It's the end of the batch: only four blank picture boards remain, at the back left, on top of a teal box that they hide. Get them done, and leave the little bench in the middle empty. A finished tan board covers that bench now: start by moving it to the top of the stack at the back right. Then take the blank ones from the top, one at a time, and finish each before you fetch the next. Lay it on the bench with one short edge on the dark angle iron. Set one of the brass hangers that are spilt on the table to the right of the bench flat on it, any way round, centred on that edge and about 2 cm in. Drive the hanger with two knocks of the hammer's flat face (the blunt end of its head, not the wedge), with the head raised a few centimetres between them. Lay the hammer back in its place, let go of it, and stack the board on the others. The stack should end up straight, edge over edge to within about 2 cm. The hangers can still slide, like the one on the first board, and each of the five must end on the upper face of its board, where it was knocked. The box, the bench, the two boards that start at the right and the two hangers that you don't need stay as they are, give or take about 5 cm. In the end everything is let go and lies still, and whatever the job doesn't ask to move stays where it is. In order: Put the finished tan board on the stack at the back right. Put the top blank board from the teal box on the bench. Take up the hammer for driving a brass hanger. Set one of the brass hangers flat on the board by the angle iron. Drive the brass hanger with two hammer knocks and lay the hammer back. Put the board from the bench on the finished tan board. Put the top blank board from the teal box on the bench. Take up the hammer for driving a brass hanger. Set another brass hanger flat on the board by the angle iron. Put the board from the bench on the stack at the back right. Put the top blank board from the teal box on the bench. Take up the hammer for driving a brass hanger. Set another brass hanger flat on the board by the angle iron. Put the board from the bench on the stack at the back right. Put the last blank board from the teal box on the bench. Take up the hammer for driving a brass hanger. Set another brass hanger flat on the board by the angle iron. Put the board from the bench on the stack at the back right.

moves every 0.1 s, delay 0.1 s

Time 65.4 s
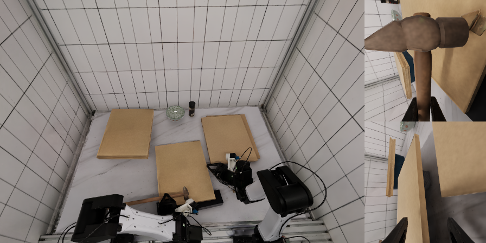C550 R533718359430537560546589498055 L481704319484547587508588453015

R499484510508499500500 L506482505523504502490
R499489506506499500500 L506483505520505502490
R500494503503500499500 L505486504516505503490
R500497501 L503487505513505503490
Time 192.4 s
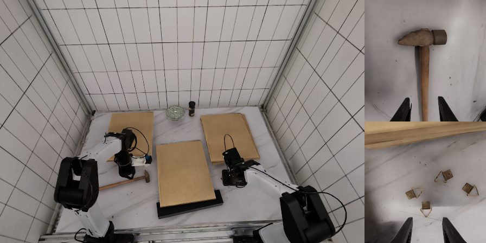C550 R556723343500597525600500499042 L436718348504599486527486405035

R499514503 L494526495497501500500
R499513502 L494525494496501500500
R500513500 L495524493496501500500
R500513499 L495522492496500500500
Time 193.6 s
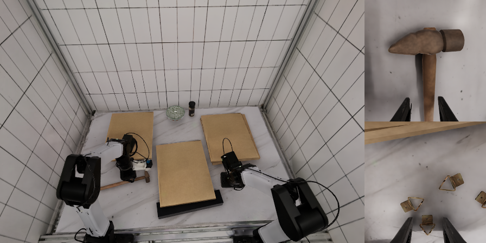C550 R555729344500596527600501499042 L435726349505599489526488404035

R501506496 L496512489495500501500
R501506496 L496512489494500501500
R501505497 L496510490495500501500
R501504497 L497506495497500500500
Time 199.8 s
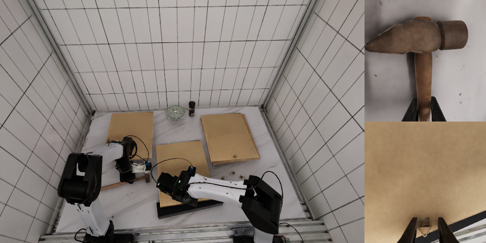C550 R504715323508597524596499473036 L434729346504599484527484405016

R517474525513498521514 L501470500505500501490
R513468531515498525500 L502455501510500502490
R499468528515496523500 L503453505513500501490
R495468526514494522500 L515457500515500501490
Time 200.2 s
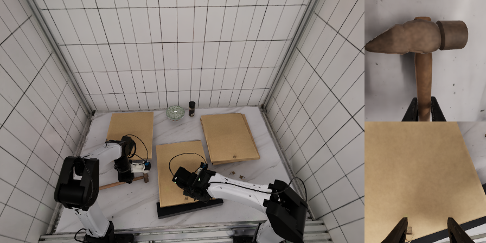C550 R514711328496595532595513471055 L433723345502599488527488405016

R496468525514494522500 L526466492515500501490
R498469523512494521500 L529473488514500501490
R498467523513494521500 L533476488514499501490
R494466522513493521500 L534479491515497500490
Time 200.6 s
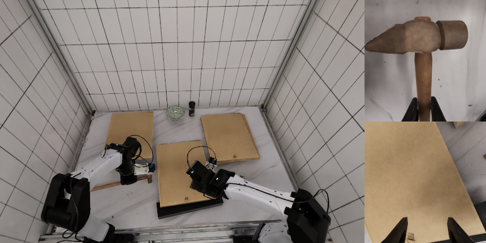C550 R519707334483590541592530473055 L440715340499600500523500403016

R496468521513493521500 L539481490516497500490
R494469518512493519500 L532483495514496499490
R493469518513492519500 L532481498516495498490
R494469519514492520500 L535480498517494498490
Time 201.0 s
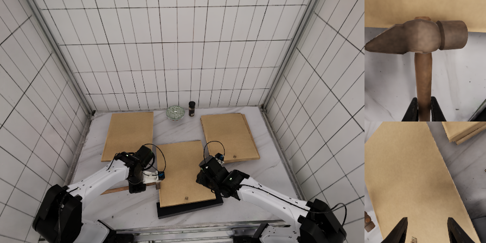C550 R522704339471583547587543476055 L451712333496600508520509402016

R497469522515492521500 L540480494519495498490
R494469518514493518500 L534481498516495496490
R494469521516492520500 L532481499518494496490
R497471525519491523500 L534479499522494497490
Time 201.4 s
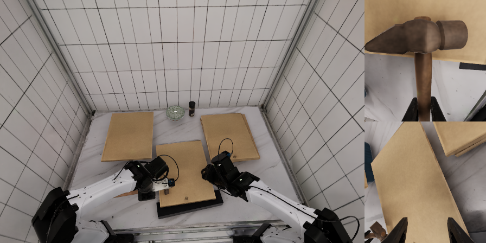C550 R526703344462577552581555478055 L460710327493598518518519403016

R497473522518492521500 L531479500521495497490
R499477526521491523500 L530479501523496496490
R497479531525490525500 L526479507527494496490
R499490532525490526500 L525479509530495497490
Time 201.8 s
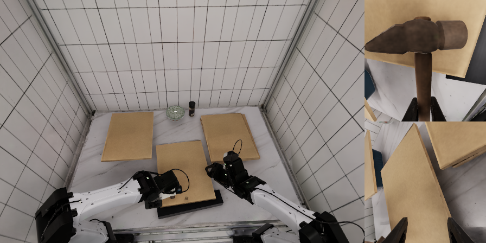C550 R532706348451566557571568482055 L467708323491594532515533407016

R500496532525490524500 L523482509530497497490
R493486529527489521500 L518484513527495497490
R489473528529489519500 L518483513529496497490
R488465527529490516500 L521481511532497497490
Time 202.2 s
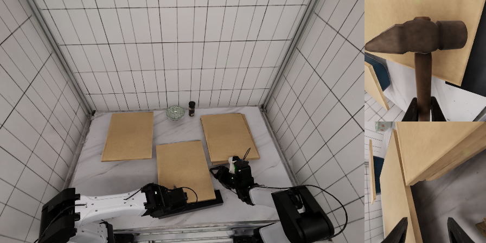C550 R537721353442556559559579483055 L471707321487585551511552415015

R488460522526491513500 L523480509535499497490
R489461516522493509500 L523479509536499496490
R489461512518494507500 L522477509537499496490
R491467509515494505500 L521476509536499495490
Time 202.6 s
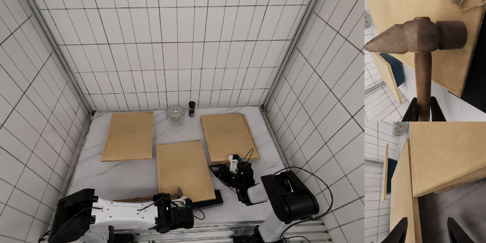C550 R536718358436542564551586496055 L476707320485567573504574433015

R492472507512495504500 L518475509530499494490
R492475505510495504500 L519473508527499493490
R494478505509496503500 L520470507526500492490
R496482505508497502500 L523471505527502493490
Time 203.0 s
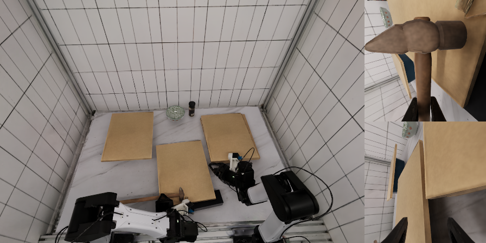C550 R535716358433537564549587501055 L477707320482553583502585447015

R497486505506498501500 L520474504523503494490
R499490504504499501500 L518475504522503495490
R500494504 L518474503522504495490
R501497503 L518476503519504495490
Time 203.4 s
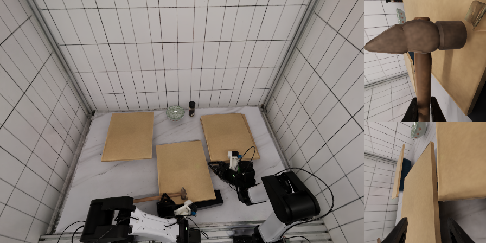C550 R534712359431532564547588507055 L480705320481538591501592462015

L516478502514505495490
L514478503511504494490
L515479502509505495490
L515480502508505495490
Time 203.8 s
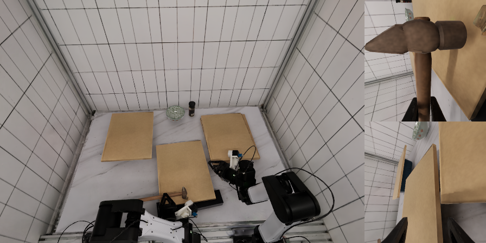C550 R534711359431532565547588508055 L480704320481532593501594467015

L515482502508505496490
L513484502507504496490
L509488501505503498490
L505493501503502499490
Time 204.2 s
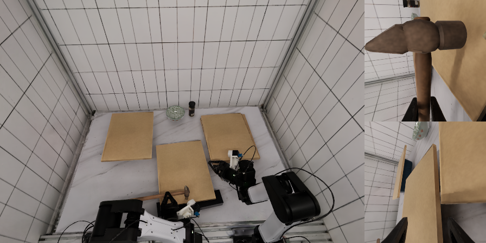C550 R534711360431532565547588508055 L483701321485528595504596472015

L502498501
hold
hold
hold
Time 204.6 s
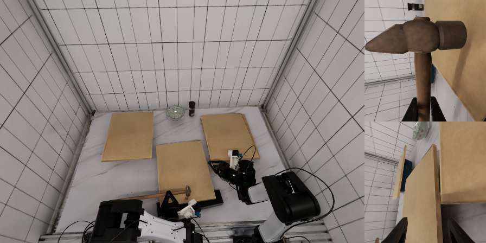C550 R534711360431532565547588508055 L484699321486526596504597474015

hold
hold
hold
hold
hold
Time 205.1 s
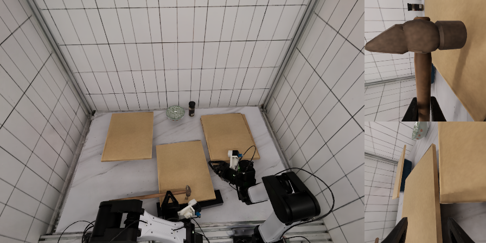C550 R534712359431532564547588507055 L484699321487526596504597474015

hold
hold
hold
L493504496
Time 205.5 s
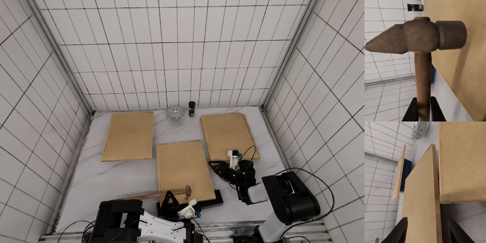C550 R534712359431532564547588507055 L484699321487526596504597474015

L488507493
L488521493
L490534494
L493546496
L496541497
